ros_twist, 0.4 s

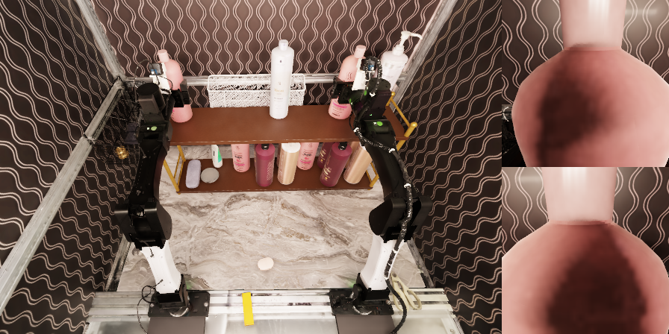R 601 -285 477, 100 3 6, 3 -100 0, 92. L 593 325 480, 100 -1 5, -1 -100 0, 91. Camera -122 51 907, 63 1 -78, -1 -100 -2

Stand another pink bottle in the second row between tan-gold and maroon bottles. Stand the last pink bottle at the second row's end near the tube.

right_twist: {linear: {x: -0.001, y: 0.001, z: 0.000}, angular: {x: 0.00, y: 0.00, z: 0.00}}
right_gripper: {position: 0.092}
left_twist: {linear: {x: 0.000, y: 0.001, z: 0.000}, angular: {x: 0.00, y: 0.01, z: 0.00}}
left_gripper: {position: 0.092}
